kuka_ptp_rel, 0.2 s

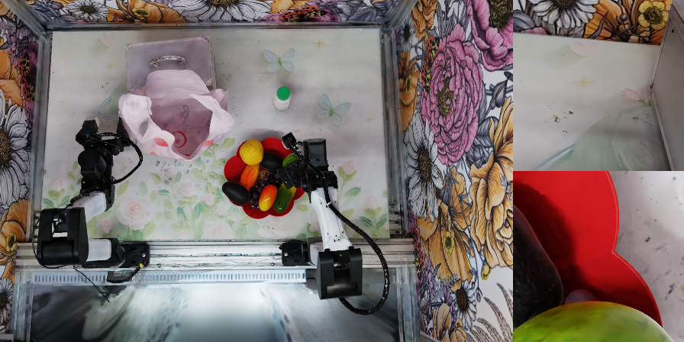R joints 4 73 40 -35 -11 -24, 270 -250 79, 36 22 -91, 52 -86 0, 94. L joints 1 90 20 56 -1 -3, 395 321 120, 96 6 -26, 7 -100 4, 94. Camera 36 -125 1410, 16 0 -99, -1 -100 0

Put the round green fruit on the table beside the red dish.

R: PTP_REL {A1 0.21, A2 -0.01, A3 0.08, A4 0.05, A5 0.11, A6 0.14}
